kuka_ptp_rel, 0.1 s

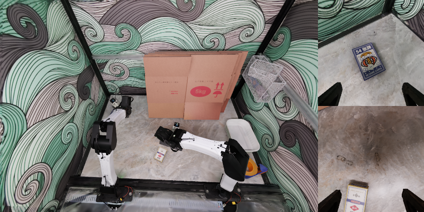R joints 56 101 76 -52 23 73, 262 -32 107, 45 -4 -89, -31 -95 -11, 91. L joints -5 122 89 -21 -33 -46, 532 341 88, 55 50 -67, 74 -66 12, 91. Camera -110 38 911, 64 0 -77, -2 -100 -2

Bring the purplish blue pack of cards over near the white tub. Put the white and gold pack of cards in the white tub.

R: PTP_REL {A1 0.86, A2 2.91, A3 3.93, A4 -2.22, A5 -2.06, A6 2.28}
L: PTP_REL {A1 0.17, A2 3.04, A3 5.62, A4 -4.64, A5 -0.50, A6 -2.28}
